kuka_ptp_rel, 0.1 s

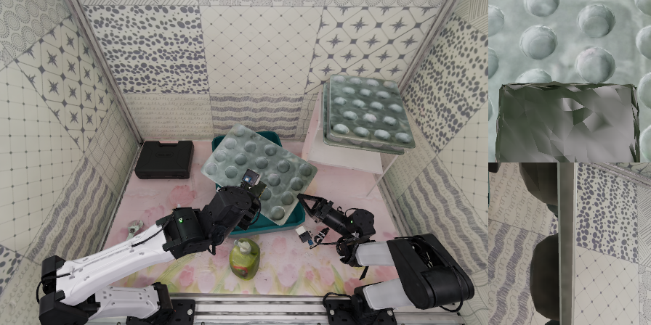R joints 11 83 12 79 -43 -105, 294 -134 202, 60 80 10, -33 13 93, 4. L joints -64 66 68 -35 -33 -8, 234 45 311, 78 -39 -49, -52 -84 -16, 51. Camera -119 55 884, 64 0 -77, 0 -100 0

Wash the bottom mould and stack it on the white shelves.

R: PTP_REL {A1 -0.18, A2 0.48, A3 -0.20, A4 1.10, A5 -0.36, A6 0.32}
R: GRIP(0.0)
L: PTP_REL {A1 0.05, A2 0.03, A3 -0.18, A4 0.15, A5 0.02, A6 0.02}
L: GRIP(46.6)
